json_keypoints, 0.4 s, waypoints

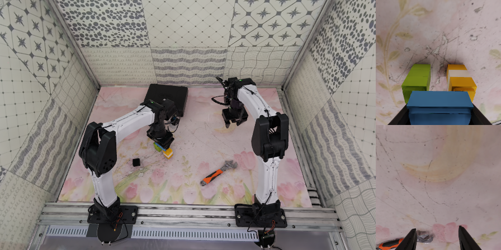R 391 -216 107, -4 -2 -100, 22 -98 1, 52. L 294 118 84, -2 2 -100, -61 -79 0, 63. Camera -160 -33 898, 57 3 -82, 2 -100 -2
{"right": {"points": [395.7, -214.2, 226.4, 383.2, -181.0, 106.3, 398.8, -251.2, 106.8]}, "left": {"points": [296.3, 115.9, 204.4, 268.7, 85.1, 84.4, 319.8, 150.7, 84.6]}}

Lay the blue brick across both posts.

{"right": {"points": [395.5, -214.1, 226.4, 382.9, -180.9, 106.3, 398.6, -251.1, 106.8]}, "left": {"points": [295.7, 117.1, 201.9, 281.5, 102.1, 81.8, 307.0, 135.6, 82.0]}}
